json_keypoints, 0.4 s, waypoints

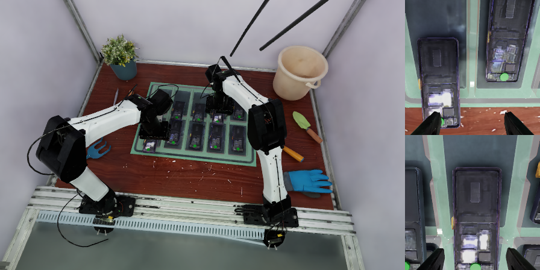R 415 -98 61, 9 0 -100, -4 -100 0, 63. L 264 142 86, 11 -4 -99, -2 -100 4, 63. Camera -147 -45 872, 48 1 -88, 6 -100 2
{"right": {"points": [403.3, -97.2, 180.5, 416.3, -56.3, 61.1, 412.8, -138.8, 61.0]}, "left": {"points": [250.6, 147.3, 205.0, 262.8, 100.6, 87.4, 264.7, 184.0, 84.1]}}

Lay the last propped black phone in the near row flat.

{"right": {"points": [403.3, -96.9, 180.5, 416.2, -56.3, 61.0, 412.7, -138.5, 61.0]}, "left": {"points": [254.4, 185.5, 193.6, 257.4, 140.9, 74.9, 261.5, 223.3, 72.7]}}
